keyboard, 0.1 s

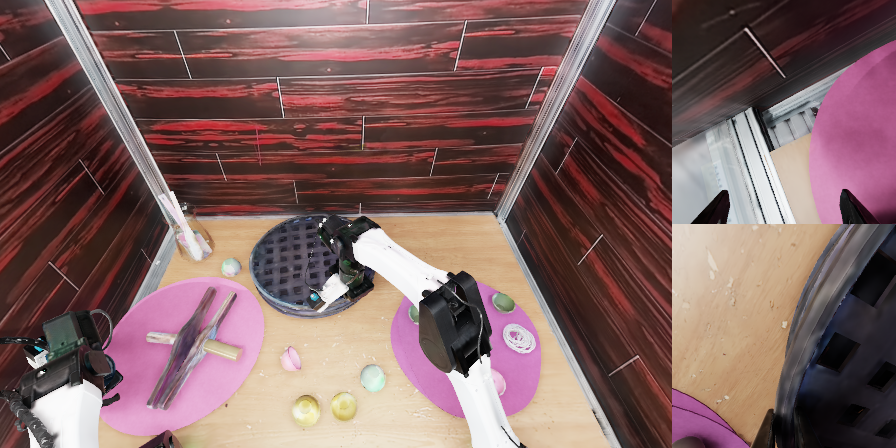R 16 705 441, -4 100 7, -55 -8 83, 14. L -505 636 182, -65 76 1, 39 31 87, 70. Camera 796, -2 71 70, 100 3 0

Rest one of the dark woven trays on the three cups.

R> r1 w1 x14
